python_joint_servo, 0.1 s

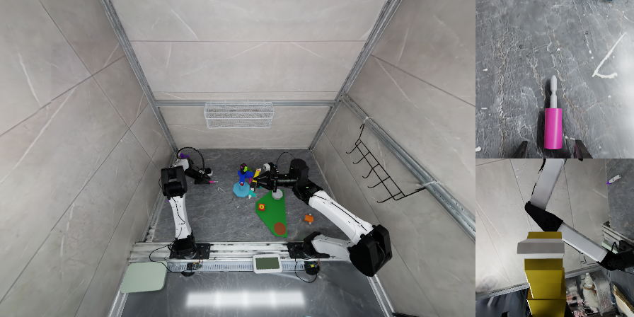R joints 27 69 52 5 -60 92, 233 -27 334, 6 99 -11, -22 -9 -97, 17. L joints 11 135 98 -63 44 106, 425 266 22, 1 -70 -71, -100 1 -2, 35. Camera -122 65 910, 65 -1 -76, -1 -100 0
right.servo_j([0.467, 1.204, 0.907, 0.082, -1.039, 1.601])
right.gripper.move(0.017)
left.servo_j([0.189, 2.361, 1.711, -1.096, 0.760, 1.853])
left.gripper.move(0.035)

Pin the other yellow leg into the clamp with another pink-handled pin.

right.gripper.move(0.000)
left.servo_j([0.177, 2.367, 1.702, -1.083, 0.763, 1.846])
left.gripper.move(0.034)
